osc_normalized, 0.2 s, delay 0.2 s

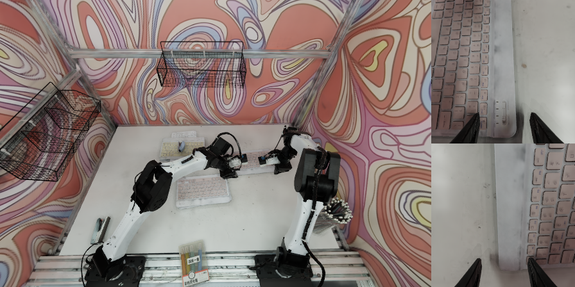R 406 -363 30, 3 16 -99, 100 8 4, 54. L 394 -159 29, 10 -63 -77, -99 -9 -5, 58. Camera -53 -58 797, 63 -1 -78, -1 -100 0

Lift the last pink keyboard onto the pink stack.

[0.005, -0.004, -0.011, 0.000, 0.000, 0.000, -0.17, -0.004, 0.001, -0.010, -0.002, 0.007, -0.001, -0.25]
